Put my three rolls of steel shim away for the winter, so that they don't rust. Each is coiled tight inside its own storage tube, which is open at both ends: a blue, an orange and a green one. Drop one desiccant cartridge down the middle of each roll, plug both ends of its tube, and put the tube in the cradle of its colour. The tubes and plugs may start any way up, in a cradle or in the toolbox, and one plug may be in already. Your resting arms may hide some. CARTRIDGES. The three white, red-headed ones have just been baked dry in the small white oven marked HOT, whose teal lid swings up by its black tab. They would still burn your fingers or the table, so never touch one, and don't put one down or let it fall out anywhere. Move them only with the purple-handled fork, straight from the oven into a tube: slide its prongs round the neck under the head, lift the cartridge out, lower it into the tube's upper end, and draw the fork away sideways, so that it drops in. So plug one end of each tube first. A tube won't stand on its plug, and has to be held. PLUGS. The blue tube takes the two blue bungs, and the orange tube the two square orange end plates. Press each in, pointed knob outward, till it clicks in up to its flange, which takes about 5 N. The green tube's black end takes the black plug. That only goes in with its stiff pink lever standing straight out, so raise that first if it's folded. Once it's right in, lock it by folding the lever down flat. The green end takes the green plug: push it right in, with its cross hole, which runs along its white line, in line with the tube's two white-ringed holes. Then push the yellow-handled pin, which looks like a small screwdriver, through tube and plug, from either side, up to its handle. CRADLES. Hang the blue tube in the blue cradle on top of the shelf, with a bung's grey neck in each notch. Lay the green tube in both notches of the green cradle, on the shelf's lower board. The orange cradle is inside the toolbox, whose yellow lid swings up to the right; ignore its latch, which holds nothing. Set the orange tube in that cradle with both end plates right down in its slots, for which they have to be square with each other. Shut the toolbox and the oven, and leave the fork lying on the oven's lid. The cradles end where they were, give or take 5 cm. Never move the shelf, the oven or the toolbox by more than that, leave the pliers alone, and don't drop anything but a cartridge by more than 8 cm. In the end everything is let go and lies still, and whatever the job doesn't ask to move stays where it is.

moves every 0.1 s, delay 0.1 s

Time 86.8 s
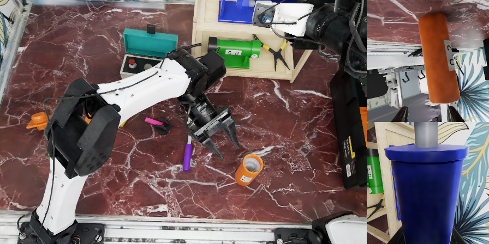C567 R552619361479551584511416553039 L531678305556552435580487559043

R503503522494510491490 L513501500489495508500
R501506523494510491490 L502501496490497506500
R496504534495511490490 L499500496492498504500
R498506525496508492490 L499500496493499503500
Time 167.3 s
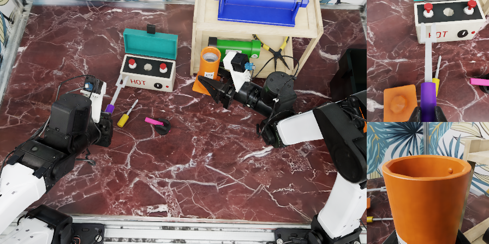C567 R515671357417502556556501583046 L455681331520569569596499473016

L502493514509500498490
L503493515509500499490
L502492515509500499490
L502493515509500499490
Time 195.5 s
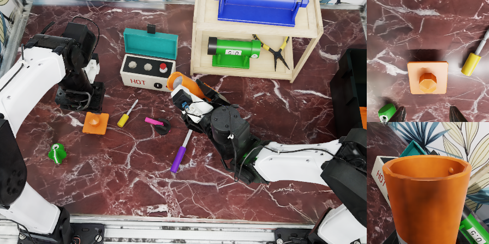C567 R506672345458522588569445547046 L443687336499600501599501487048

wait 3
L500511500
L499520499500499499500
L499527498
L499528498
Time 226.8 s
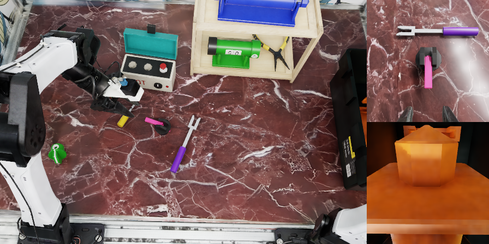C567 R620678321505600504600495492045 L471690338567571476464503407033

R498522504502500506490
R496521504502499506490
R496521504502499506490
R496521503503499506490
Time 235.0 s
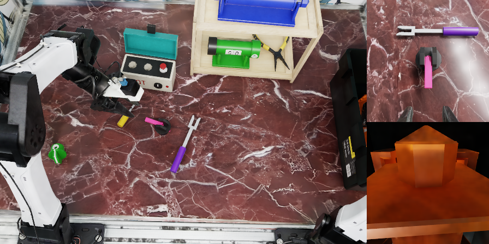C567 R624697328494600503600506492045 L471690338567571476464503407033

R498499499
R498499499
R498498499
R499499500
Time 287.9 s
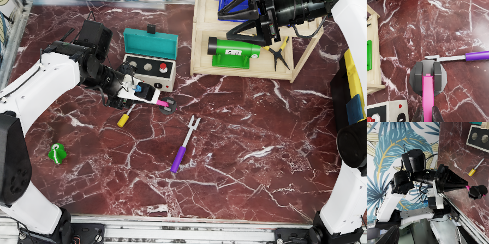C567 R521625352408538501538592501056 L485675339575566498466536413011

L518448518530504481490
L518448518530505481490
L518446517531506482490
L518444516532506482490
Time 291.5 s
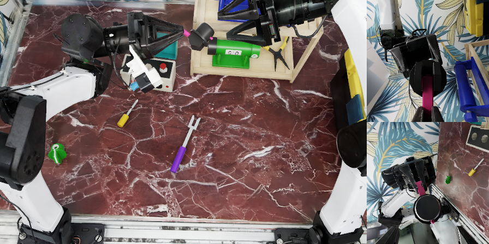C567 R521625352408539501539592501056 L502630353599483503515595526011

hold
hold
hold
R492504500500499500500
R485507500499498500500
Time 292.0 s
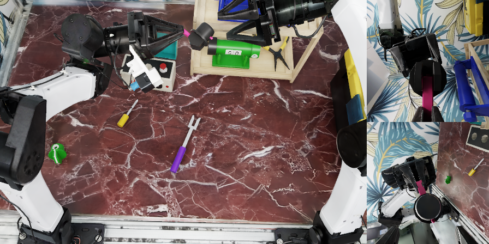C567 R521625352408539501539592501056 L502630353599483504515595526011

R481510501499497500500
R484511503
R488512505
R490510505
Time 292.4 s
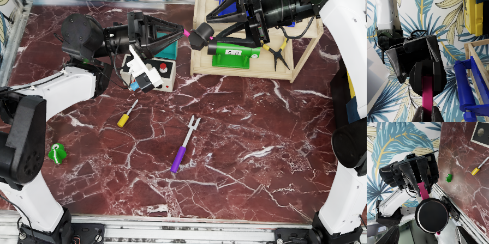C567 R516626351408538497538592502056 L502630353599483504515595526011

R490509504
R491506503
R493503502
R494502502
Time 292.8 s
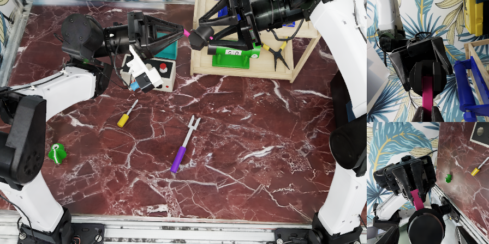C567 R512629351408539496539592501056 L502630353599483504515595526011

R493501501
R495500500
R497497500
R500495500
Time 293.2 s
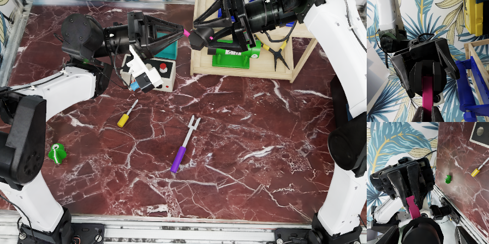C567 R510631352408539496539592500056 L502630353599483504515595526011

R501495499
R501495499
R501495499501501501460
R501494498501501501460
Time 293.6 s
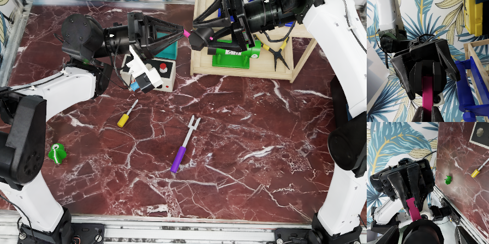C567 R510631352408539497539592500047 L502631353599484504515595526011

R502494498502501501463
R502496499501501500468 L499498501
R502497499501500500469 L499499502
R501498500500500500469 L499499502
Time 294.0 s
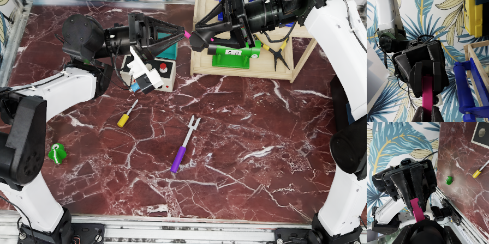C567 R510630352408538497538592500032 L503631353599484503515595526011

R501498500
R501498500
R501498500
R501498500
R501498500
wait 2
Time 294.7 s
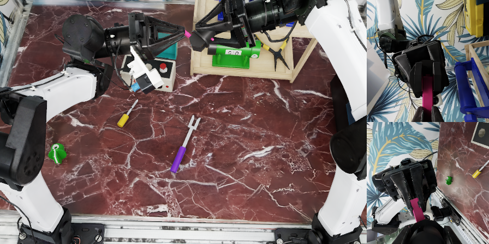C567 R510630352408539498539592501032 L503630353599483503515595526011

hold
L500502501
L500502501
L500502501
L500502501
L500502501
L500502501
L500502501
L500502501
L500502501
L500502501
L500502501
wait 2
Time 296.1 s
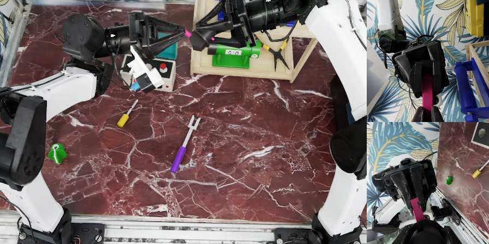C567 R510630352408539498539592501032 L503630353599483503515595526011

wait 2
R501499501501506502490 L499502499499496499490
R502499503502511503490 L499502497499492498490
R503498503504516504490 L499502495499488497490
R504490505506519504490 L498495496500484495490
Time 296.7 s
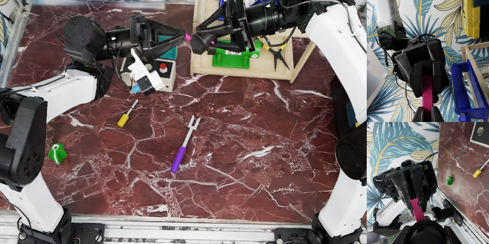C567 R511633351407537500537593496032 L503633352599485505514596523011

R503486508508521504490 L496491498502482494490
R501486511508522504490 L495491500502481494490
R501488512508522504490 L495493501502480494491
R501488513507522504490 L495494502501480494491
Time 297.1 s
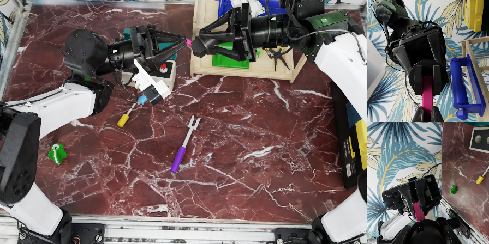C567 R512632350407533514533594493032 L503633349597482517514596523011

R502489512507523504490 L495495502501479494490
R502489511507524505490 L494495502501479494490
R502490510507524505490 L495496501501480495490
R502489510507524505490 L495495501502480495491
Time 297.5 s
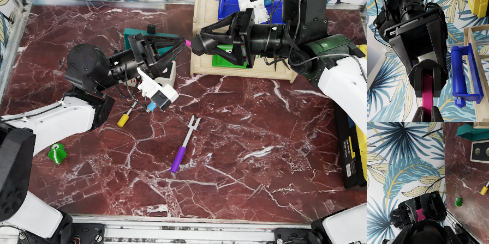C567 R512632350409530530528596490032 L503633349592479532514596522010

R502490510507524505490 L495496501502480495491
R502491508506524505490 L496497500502480496491
R502492507506523505490 L496497499502480496491
R502492505506523506490 L496497498502481497491
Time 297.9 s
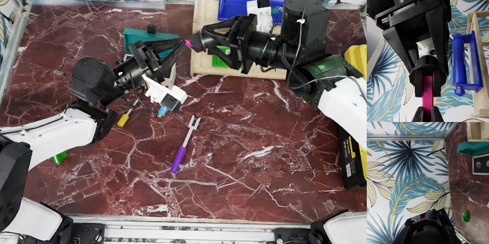C567 R513631351416526548522597487032 L503632348585476547515596522010

R502493504506522506490 L497498497502481498491
R503493503506522506490 L497499496503482498491
R503494502506521506490 L498499496503482498491
R503494500505521506490 L498499495503482498491
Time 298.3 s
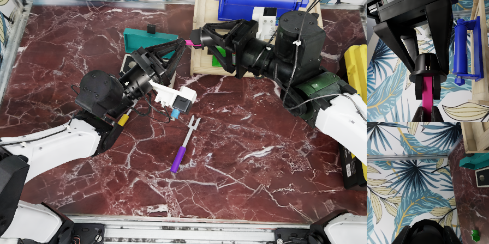C567 R513630352426521563516598487032 L503632348575474561515596522010

R502494500505515504490 L498499495504487500491
R501493498504510503490 L497498495504491502491
R500493498504506503490 L497497495505495502491
R500493498504505503490 L497498495505496502491
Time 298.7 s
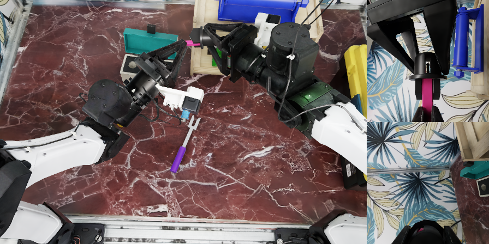C567 R514631352433519572513598486032 L503633348568473569515596523010

R501494498504504503490 L498498495504497502491
R501494497504504503490 L498499495504497502491
R501493498503503502490 L498498496504498502491
R501493499503503502490 L499497497503499501491
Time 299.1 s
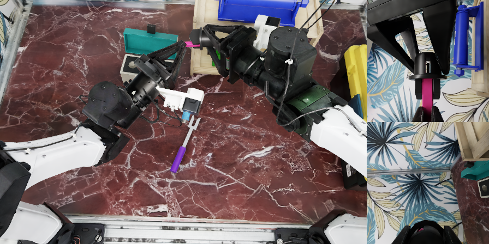C567 R514631352435517574512598487032 L502633347566473570514596524010

R501494500 L499498498
R502495501
R502496501
R501497501
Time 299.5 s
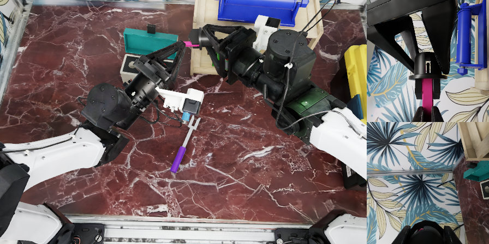C567 R513630351435516575511599489032 L502632347566472570513596527010

R501497501
R501497501
R502497501
R501497501
R501497501
R501497501
R501497501
R501497501
R501497501
R501497501
R501497501
R501497501
R501497501
R501497501
R501498501
R501499500500498500490 L499501503500501501491
R501500500499496499490 L496500505501502501491
R500500500499496499524 L498500504
R500500500499497499524 L499500503
R500499501499498499521 L499500503
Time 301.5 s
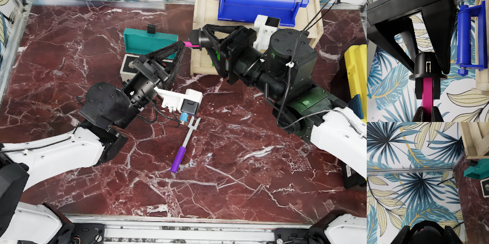C567 R513629351434515573511599489044 L502632347568472568511595528010

R499504500499498498500 L499495502
R499504500499498497500 L499495502
R499504500 L499495502
R499504500 L500495502
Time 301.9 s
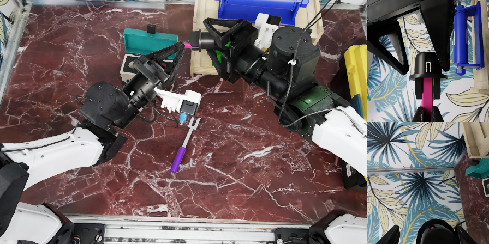C567 R513629351433515573510599488055 L502633347568473568510596528011

R499504501 L500495502
R504503497 L500495502
R508502492 L500495502
R514500486 L499494501
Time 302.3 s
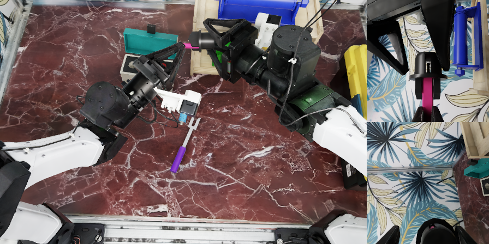C567 R514629351433517572512599488055 L502633347569473568511596527011

R520499480 L499494501
R523512483498504499500 L484498502502497501490
R524526490497508499500 L469502503503494503491
R517534497494508498500 L469502500503494503490
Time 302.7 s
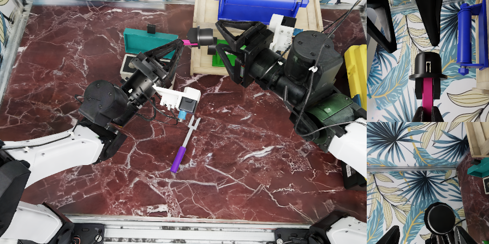C567 R519624345433513573510599492055 L500632349567472569512595528011

R513547510492512497500 L470498494505496503490
R511549518492516498500 L472493492507497503490
R510554523493518499500 L470494492507497503490
R511559526492520499500 L479494492506498502490
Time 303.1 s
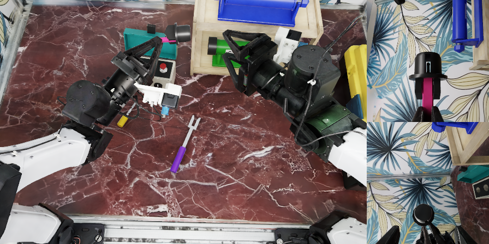C567 R523633347440517579511599487055 L489634352562473574507595529011

R511556524493521499500 L492493489506501501490
R512550523495521500500 L500491488506502501490
R514547522496522501500 L501492489505502501490
R515549522497522501500 L500492490505502501490
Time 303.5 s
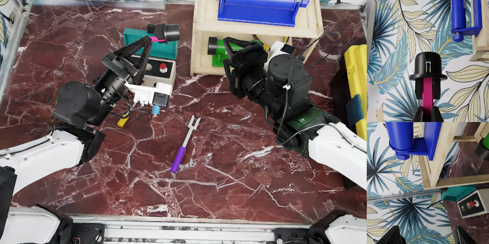C567 R526647355455522587509597480055 L485634352561473574505595530011

R515549520497521500500 L500492490505501500490
R515549520497522500500 L500493492504501500490
R516548519498522500500 L500495495
R516547517498522500500 L501497497
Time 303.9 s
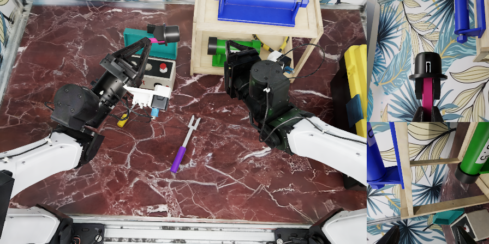C567 R529660362472525593506597476055 L485633350562471573505594534011

R517548516499522500500
R517546515500521501500
R515541514500520501500
R513530511501517501500
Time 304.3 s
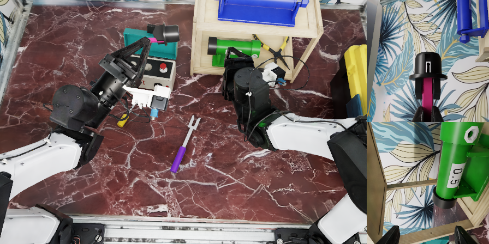C567 R533675368490527596503596473055 L485632349562470572505594535011

R511519512502514501500
R509515511502511501500
R509518510500509500500
R510520508499508500500
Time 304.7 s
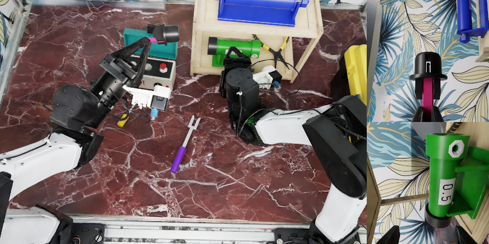C567 R534679373500524597499597476055 L485632349562470572505594535011

R510521505498508499500
R511520505498507499500
R511520504498507499500
R511521504497507499500
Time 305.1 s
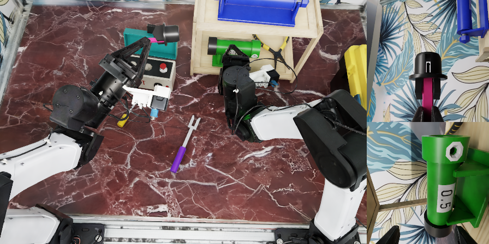C567 R535681376503523597498597477055 L485632349562470572505594535011

R510521503497507499500
R509520501497506498500
R509519499497505498500
R509518497497504498500
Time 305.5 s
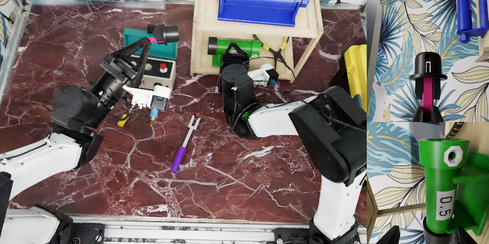C567 R535682378505523597497597477055 L485632349562470572505594535011

R509518497497504498500
R508518496496504498500
R508518496496504498500
R507516496496503498500
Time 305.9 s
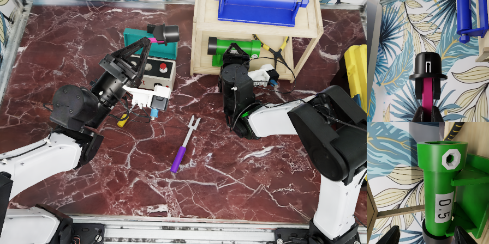C567 R536683378507523597496597477055 L485632349562470572505594535011

R505513496497502498500
R504510496497501499500
R503508496
R502506497
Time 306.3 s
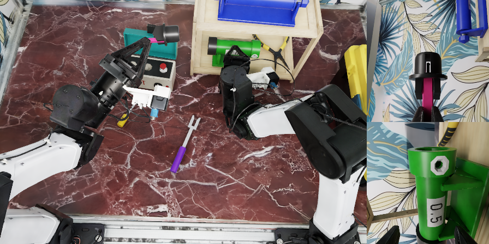C567 R537685378509524597496597476055 L485632350562470573505594534011

R501504498
R500502499
hold
hold
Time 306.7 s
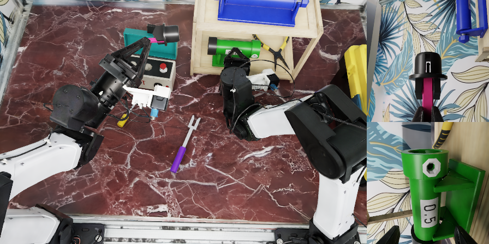C567 R538686377509526596497597474055 L484632350562470573505594534011

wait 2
R500501511
R500503519
R498503526501498500500
R495500525502497500500
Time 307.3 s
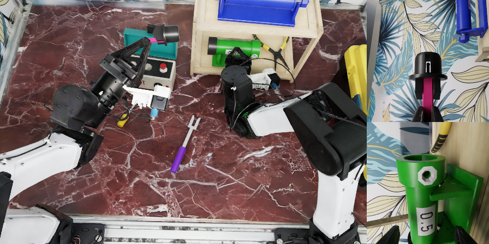C567 R539688380511527596497596474055 L484632350562470573505594534011

R492496517502496500500
R492495515502497500500
R492495514502497500500
R493496515502497500500
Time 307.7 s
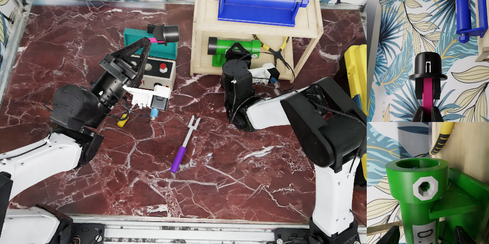C567 R539689384510526596496596474055 L484632350562470573505594534011

R495498514
R495498512
R494497513
R493496513
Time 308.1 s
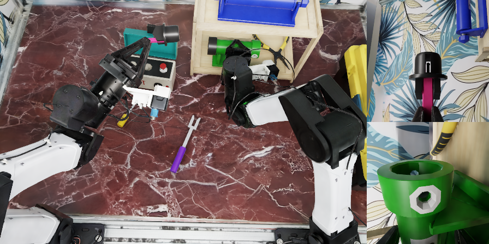C567 R540690387510526596496596474055 L484632350562470573505594534011

R494496511
R494496508
R495496506
R494496506
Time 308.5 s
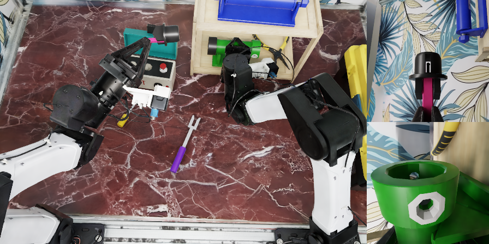C567 R540690389510526596496597474055 L484632350562470573505594534011

R494495506
R494495506
R495495504
R497497502501499500460
R499499501500500500460
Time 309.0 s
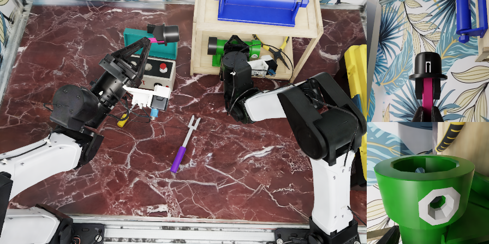C567 R539689390508525596497597475047 L484632350562470573505594534011

R499500500500500500462
R499499500500500500461
R500500500500500500461
R500499500
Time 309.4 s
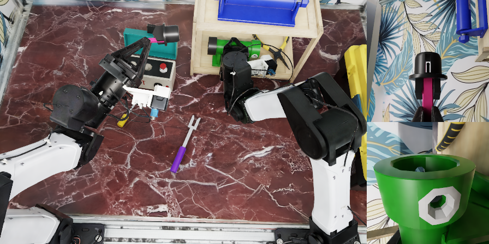C567 R538689390508525596497597475040 L484632350562470573505594534011

hold
R499499500
R500499500
R500494500
R499488500
R499479500
R500470499
R499466484
R497463471503500502490
